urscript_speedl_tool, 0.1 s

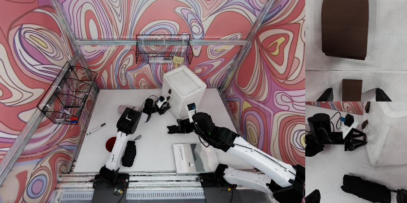R 183 630 397, -29 53 80, 94 1 34, 88. L 115 837 652, 88 17 45, 46 0 -89, 47. Camera 882, 0 77 64, 100 0 0

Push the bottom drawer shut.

speedl(in_tool([0.000, 0.000, 0.000, 0.00, 0.00, 0.00]), a=5) # right
rq_move(0) # right
speedl(in_tool([0.000, 0.000, 0.000, 0.00, 0.00, 0.00]), a=5) # left
rq_move(117) # left
